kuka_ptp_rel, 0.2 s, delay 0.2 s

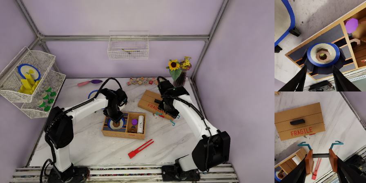R joints 16 83 77 -73 14 54, 282 -256 194, 23 -18 -95, -62 -78 0, 62. L joints -40 111 92 -71 -3 -1, 285 69 110, 4 3 -100, -63 -78 -5, 59. Camera -125 -61 881, 63 -2 -77, -2 -100 0

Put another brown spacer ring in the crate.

R: GRIP(60.9)
L: PTP_REL {A1 -0.07, A2 -0.20, A3 -0.33, A4 0.21, A5 -0.07, A6 -0.19}
L: GRIP(60.7)
